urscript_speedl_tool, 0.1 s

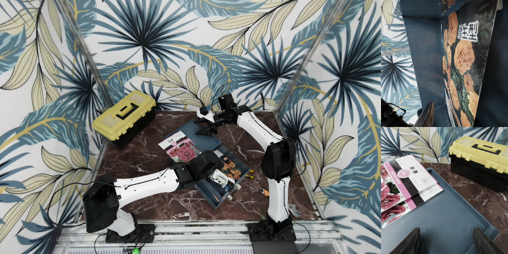R 41 657 528, -90 44 -6, -7 -2 100, 69. L 139 691 351, 63 57 53, -44 82 -37, 32. Camera 894, 1 78 63, 100 -1 0

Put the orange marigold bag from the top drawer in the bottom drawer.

speedl(in_tool([0.000, 0.000, 0.000, 0.00, 0.00, 0.00]), a=5) # right
rq_move(56) # right
speedl(in_tool([0.002, 0.020, 0.017, -0.25, -0.08, 0.00]), a=5) # left
rq_move(208) # left
